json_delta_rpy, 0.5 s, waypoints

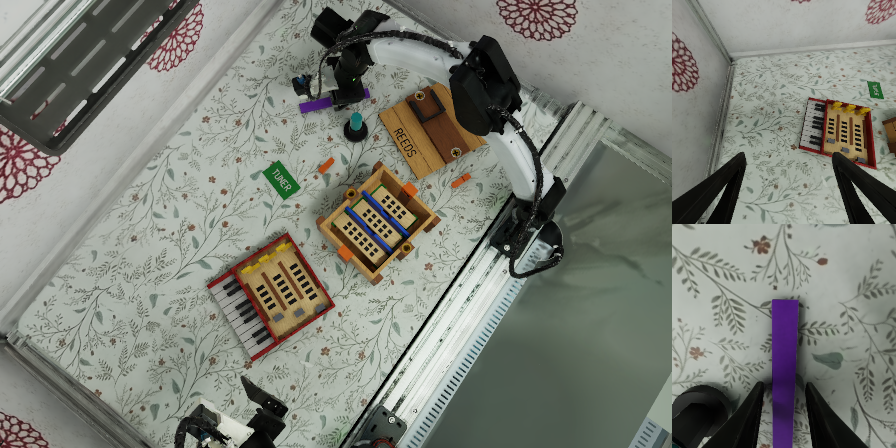R 503 -282 16, 17 20 -97, 77 -64 0, 41. L 270 330 227, 76 -7 -64, -10 -100 -1, 88. Camera 219 106 985, 11 -15 -98, -81 -59 0

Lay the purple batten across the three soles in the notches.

{"right": {"position": {"x": -0.6, "y": 0.1, "z": 8.2}, "grip": 0.12}, "left": {"position": {"x": 0.0, "y": -0.1, "z": -0.1}, "rotation": {"roll": 0.0, "pitch": 0.1, "yaw": 0.0}, "grip": 0.96}}
